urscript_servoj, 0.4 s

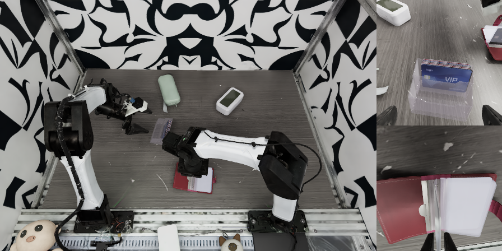R joints 61 110 79 -64 0 68, 160 -12 61, -5 -6 -100, -12 -99 7, 11. L joints 5 120 85 -63 58 101, 367 177 98, -5 -86 -51, -100 5 2, 90. Camera -93 18 839, 51 -1 -86, 0 -100 1
servoj([1.0659, 1.9165, 1.3868, -1.1172, 0.0039, 1.1891]) # right
rq_move(225) # right
servoj([0.0836, 2.1015, 1.4761, -1.0916, 1.0200, 1.7696]) # left
rq_move(4) # left

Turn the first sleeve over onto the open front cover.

servoj([1.0728, 1.8812, 1.3932, -1.1263, 0.0264, 1.2056]) # right
rq_move(229) # right
rq_move(0) # left
